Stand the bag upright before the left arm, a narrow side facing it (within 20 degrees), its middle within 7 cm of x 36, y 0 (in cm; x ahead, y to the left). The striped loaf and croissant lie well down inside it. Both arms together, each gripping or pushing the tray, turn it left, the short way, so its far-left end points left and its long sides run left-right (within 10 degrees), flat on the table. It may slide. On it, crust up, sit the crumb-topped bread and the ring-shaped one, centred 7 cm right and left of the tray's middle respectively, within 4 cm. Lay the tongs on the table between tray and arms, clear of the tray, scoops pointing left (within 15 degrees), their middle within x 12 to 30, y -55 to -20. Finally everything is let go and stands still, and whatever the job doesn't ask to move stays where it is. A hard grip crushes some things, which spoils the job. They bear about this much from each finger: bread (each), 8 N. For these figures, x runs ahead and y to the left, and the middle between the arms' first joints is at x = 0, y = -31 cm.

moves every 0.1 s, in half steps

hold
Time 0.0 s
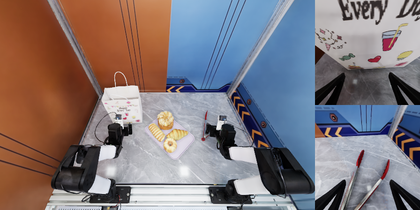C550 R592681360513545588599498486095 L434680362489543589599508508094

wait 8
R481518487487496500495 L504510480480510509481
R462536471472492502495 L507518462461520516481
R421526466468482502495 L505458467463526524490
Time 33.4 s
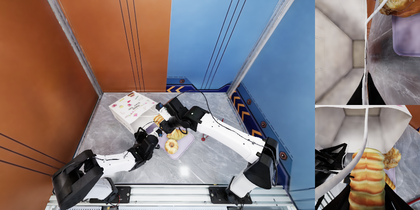C550 R504650341461584537569500573058 L468666345473525593519596479002

R485484516 L491504495
R461494540504500505500 L492504497
R444512555 L494504496
R434524563 L495504498
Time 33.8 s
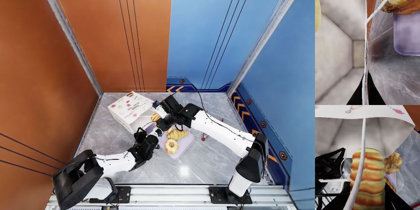C550 R498652346461585536569500573058 L467666345471525592518596480002

R432522567 L497502499
R437512560505500506500
R444510550507500506500
R450512540505500506500 L503496501
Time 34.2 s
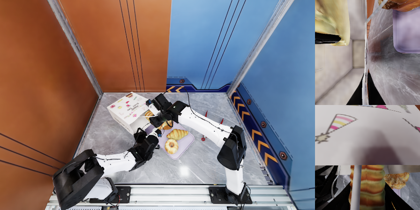C550 R489658355461585536569500573058 L467667345470525592517596479002

R453516537504500505500 L503496501
R459516534504500505500 L503496501
R463516530504500505500 L503496501
R474502521504502505500 L503496501
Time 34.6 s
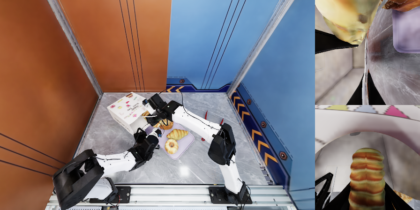C550 R484663360461584537569500573058 L467667345470525592517596479002

R485498511 L503496501
R491494504503500501515 L503496501
R495494503503500501515 L503496501
R496496500500500500509 L503496501
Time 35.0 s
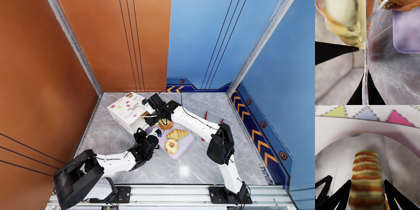C550 R483663361460584537569500573072 L467667345470525592517596479002

R499498498 L503496501
R510484489499500498500
R525472478497500497500
R541448466
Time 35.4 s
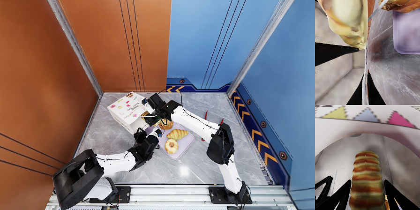C550 R484663360460584537569500573072 L467667345470525592518596479002

R555424453
R574404435499496498500
R583392427501492497500
R597398420502482495500
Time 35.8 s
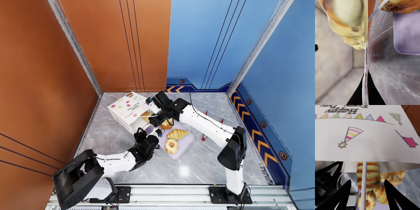C550 R492651352461585536567500574072 L467666345471525592518596480002

R605408421503476492500
R596450445500470487522 L499506498497502499499
R582484467496466482522 L501512497496504500499
R556516479494458478512 L492506493494506492499
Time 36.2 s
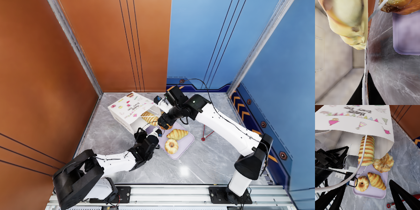C550 R503641346459585534559496581093 L467667345471525592518596479002

R545534477494450477500 L482500489493506485499
R541544483494444477500 L470492483494504478499
R544556495491442476500 L462496480491504476499
R544558500488446479500 L459506477488504479499
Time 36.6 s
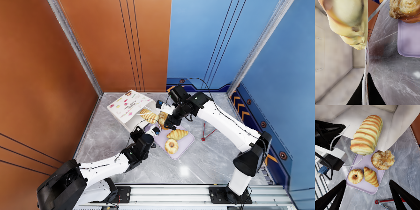C550 R511647346463591521535492593094 L465660344478527594533593481002

R538550496488448484500 L459510477488504479499
R530534488491444489500 L459508479489502481499
R526522484493438494500 L460504481492502482499
R533530491492440497500 L474514486491502491499
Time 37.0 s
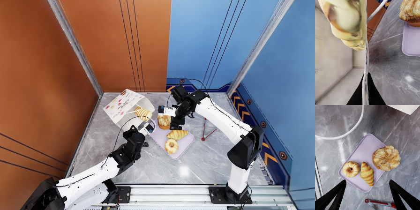C550 R515654348466593511514494599094 L459655342481528594544588483002

R543542498488442499500 L486526489490502498499
R540542495487444501500 L496540491489504505499
R531534486488444503500 L494540492487502506499
R526528479490436511500 L495536494490502507499
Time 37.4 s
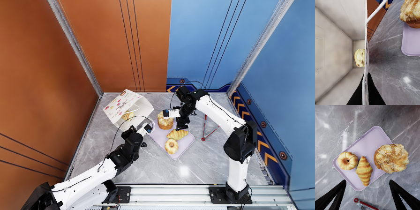C550 R521662350466594497486497599094 L458655341482529594547586482002

R527526477490430516500 L495532494492502506499
R543544489485432520500 L494528496492500506499
R557560496481436522500 L497518497494500505499
R551556496482450519500 L498506501
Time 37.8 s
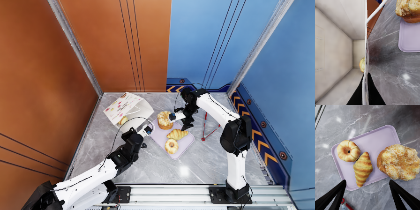C550 R527669352462591485460498592094 L458658341482532593545587479002

R540540491483462516500
R516510482488474512500
R502490475490484511500
R497484470488490508500
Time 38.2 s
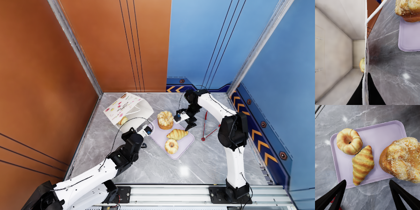C550 R532676355460589478448498585094 L457659341482533593545587478002

R499486470487496506500
R502488471486498504500
R503490472486498502500
R502490475487498501500
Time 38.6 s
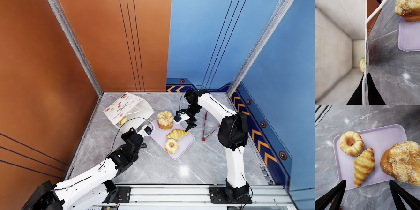C550 R532675354459588476446498584094 L457659341482533593544587478002

R502492481491500500500
R501496488
R502500495
hold
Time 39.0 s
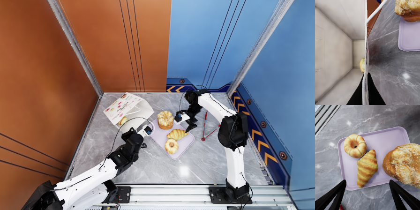C550 R532674351459587472446501584094 L457659341482533593544587478002

hold
hold
hold
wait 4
R493516508505500502500
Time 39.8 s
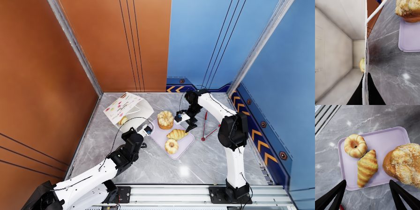C550 R532674351459587472446501584094 L458658341482533593545587478002

R483534516511500504500
R482558508510500502500
R476570500508500503500
R472568493505498502500
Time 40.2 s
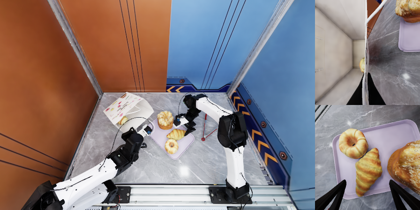C550 R531682350459587471446503584094 L458658341482533593545587478002

R474558497508498503500
R475544503508498503500
R479540503506500504500
R481532502505500502495
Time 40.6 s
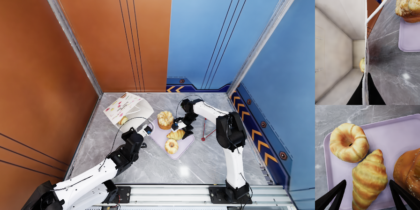C550 R529690348459587471446502584094 L458658341482533593545587478002

R485532496503500501495
R488522497501500502495
R489516501501500502495
R493510503501500502495
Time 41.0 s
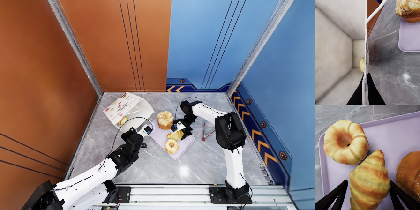C550 R528693347459587472446502584086 L458658341482533593545587478002

R492510502500500500495
R494510501500498500495
R494510501500498500495
R496508500500498500495
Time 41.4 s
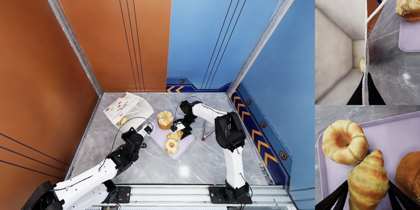C550 R528693347459587472446501584079 L458658341482533593545587478002

R496508500500500500495
R498504501500500500495
R498502501500500500495
R498502501500500500495
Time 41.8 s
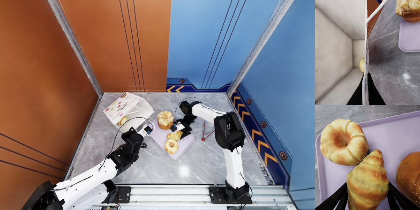C550 R527694347459587472446501584073 L458658341482532593545587478002

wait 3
R501500497
R502500495497500499500
R501490497
R500482500500500500500
R500482500
R500484500
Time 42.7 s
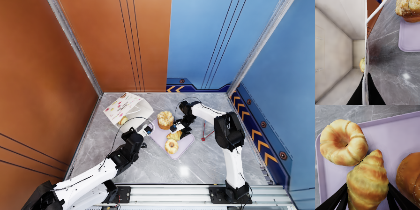C550 R527694347459587472445502584071 L458658341482532593545587478002

R502484499
R502484499
R502484499
R502484499
R502486499
R501488502
R501490502
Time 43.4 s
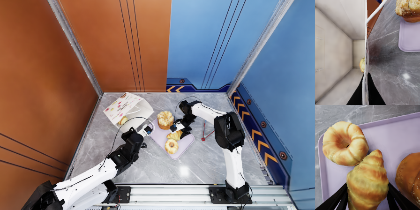C550 R527693347460587471445502584071 L458658341482532593545587478002

R501492502
R501494502
R501494502
R501494502
R501496502
R501496502
R501496502
R501496502
R501496502
R501496502
R498496501
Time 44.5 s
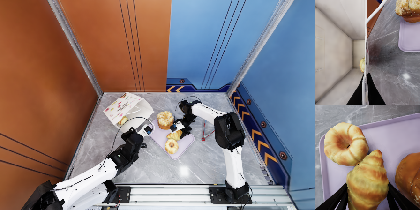C550 R527693347460587471445503584071 L458658341482532593545587478002

hold
hold
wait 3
R501508502
R500512504503500501500
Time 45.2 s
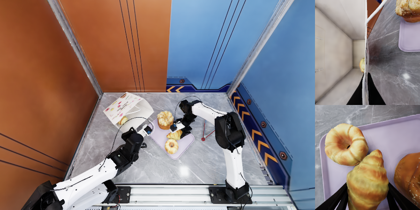C550 R527692347459587472445502584071 L458658341482532593545587478002

R501516502
R501520497500500500500
R501518497498500501510
R499512498498500501510
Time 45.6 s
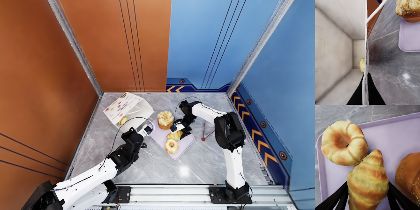C550 R527693347459587472445501584075 L458658341482532593545587478002

R500512500500500500506
R499512498
R500514500
R500516500
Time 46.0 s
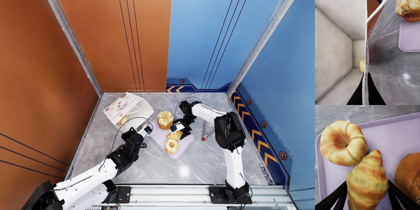C550 R527693347459587473445500584080 L458658341482532593545587478002

R501518497
R501520497
R503518497497500499495
R502514499497500499495
